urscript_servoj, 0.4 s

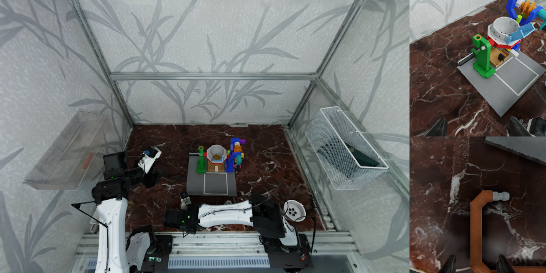R joints 83 123 93 -51 19 63, 104 128 44, 34 11 -94, 31 -95 0, 40. L joints 15 52 61 -58 44 38, 238 242 278, 63 -55 -55, -67 -75 -1, 55. Camera -111 61 894, 64 -1 -77, -1 -100 0
servoj([1.4531, 2.1408, 1.6276, -0.8870, 0.3328, 1.0972]) # right
rq_move(147) # right
servoj([0.2559, 0.8997, 1.0609, -1.0044, 0.7675, 0.6678]) # left
rq_move(104) # left

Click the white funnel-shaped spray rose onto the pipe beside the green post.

servoj([1.4398, 2.1836, 1.6377, -0.8378, 0.3273, 1.0783]) # right
servoj([0.2508, 0.8948, 1.0617, -1.0043, 0.7700, 0.6662]) # left
rq_move(102) # left
